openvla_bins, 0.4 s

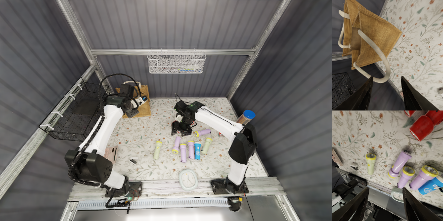R 74 154 704, -33 70 63, 94 15 32, 66. L -222 -8 705, -14 10 99, 55 84 0, 55. Camera 796, 0 -63 -78

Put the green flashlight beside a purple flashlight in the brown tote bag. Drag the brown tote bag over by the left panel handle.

89 154 133 120 146 126 172 128 128 128 128 128 128 152
